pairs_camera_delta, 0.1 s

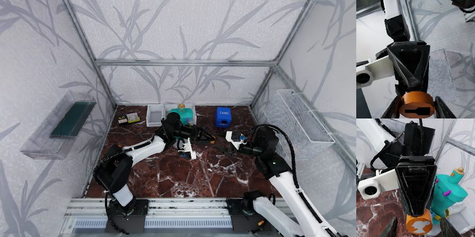R 166 97 638, -92 -18 34, 31 -87 38, 49. L 146 94 644, 94 25 -23, 11 42 90, 37. Camera 887, 1 -63 -77

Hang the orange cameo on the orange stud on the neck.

R: position x=-1 y=-1 z=+1 rotation rx=+0.1 ry=+0.0 rz=+0.1 grip=+1 | L: position x=+0 y=+1 z=+1 rotation rx=+0.1 ry=+0.1 rz=-0.1 grip=-7
